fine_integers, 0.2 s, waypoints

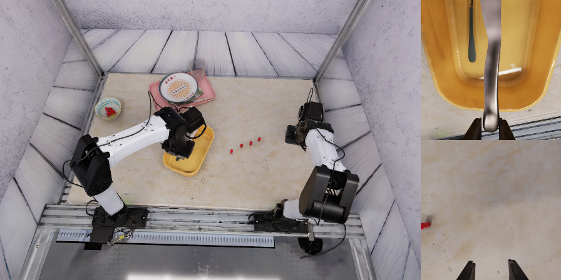R 315 -369 121, 41 -8 -91, -19 -98 0, 29. L 218 81 137, 4 1 -100, -34 -94 -2, 14. Camera -165 -37 951, 48 1 -87, 3 -100 1
31539,-36915,12090,30162,-2875,6539,2891,21793,8146,13664,-30759,5360,-584,1402

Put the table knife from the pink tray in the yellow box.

31543,-36916,12091,30157,-2874,6557,3000,21745,8187,12164,-31045,5534,-1281,44
